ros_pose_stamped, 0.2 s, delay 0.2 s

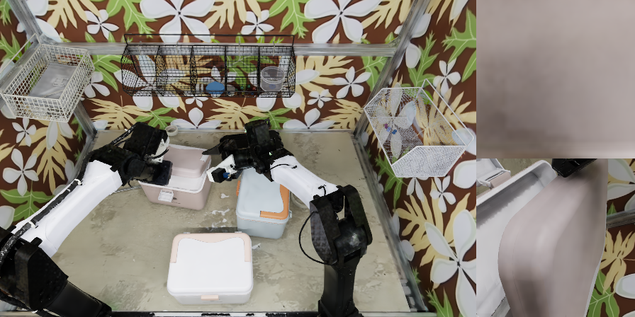R 413 29 209, 16 91 -38, 48 26 84, 63. L 373 165 203, 48 -9 -87, -19 -98 0, 30. Camera -106 -59 876, 63 0 -78, 0 -100 0
right_pose: {position: {x: 0.4129, y: 0.0286, z: 0.2094}, orientation: {x: -0.253, y: -0.791, z: -0.552, w: 0.075}}
right_gripper: {position: 0.0631}
left_pose: {position: {x: 0.3731, y: 0.1654, z: 0.2035}, orientation: {x: 0.963, y: -0.093, z: 0.254, w: 0.025}}
left_gripper: {position: 0.0304}

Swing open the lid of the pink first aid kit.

right_pose: {position: {x: 0.4129, y: 0.0286, z: 0.2095}, orientation: {x: -0.253, y: -0.791, z: -0.552, w: 0.075}}
right_gripper: {position: 0.0637}
left_pose: {position: {x: 0.3757, y: 0.1665, z: 0.2056}, orientation: {x: 0.962, y: -0.089, z: 0.256, w: 0.023}}
left_gripper: {position: 0.0257}
